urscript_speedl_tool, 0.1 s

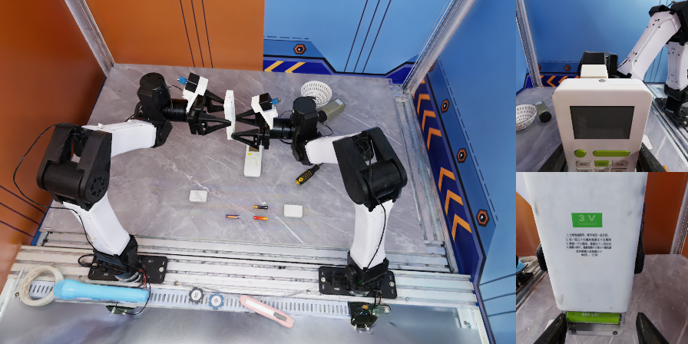R -46 650 520, -100 1 5, 5 2 100, 59. L -71 595 517, 100 0 -9, -9 -3 -100, 54. Camera 842, 1 86 50, 100 -1 0

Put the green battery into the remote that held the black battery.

speedl(in_tool([0.005, -0.012, -0.035, 0.00, 0.00, 0.00]), a=5) # right
rq_move(89) # right
speedl(in_tool([0.000, 0.000, 0.000, 0.00, 0.00, 0.00]), a=5) # left
rq_move(220) # left
